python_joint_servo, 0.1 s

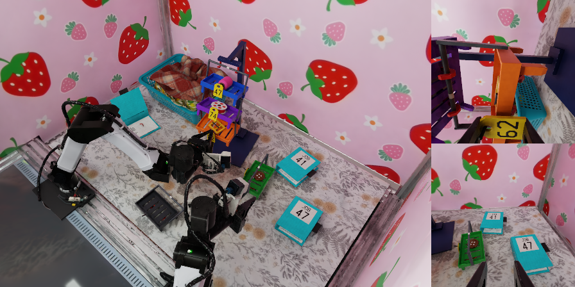R joints 28 24 20 -7 33 6, 252 -273 228, 98 -9 -17, -9 -100 0, 29. L joints -58 122 67 48 -69 81, 389 -15 166, 98 20 -4, -3 -6 -100, 42. Camera -173 -534 1025, 49 43 -76, 65 -76 -1
right.servo_j([0.497, 0.417, 0.342, -0.123, 0.578, 0.103])
right.gripper.move(0.029)
left.servo_j([-1.020, 2.123, 1.164, 0.837, -1.207, 1.407])
left.gripper.move(0.042)

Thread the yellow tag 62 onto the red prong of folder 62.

right.gripper.move(0.030)
left.servo_j([-1.029, 1.938, 1.055, 0.376, -1.227, 0.875])
left.gripper.move(0.037)
